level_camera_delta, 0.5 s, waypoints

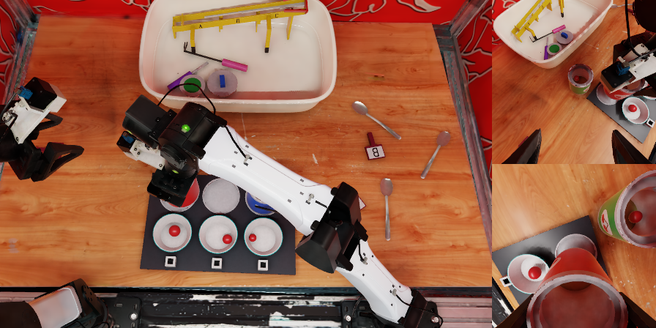R -113 734 265, -21 98 6, 37 3 93, 76. L -285 605 290, 55 69 46, 63 2 -78, 64. Camera 860, 3 93 37, 100 -3 0

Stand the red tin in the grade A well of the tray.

R491495501503501503460 L503489500503501495499
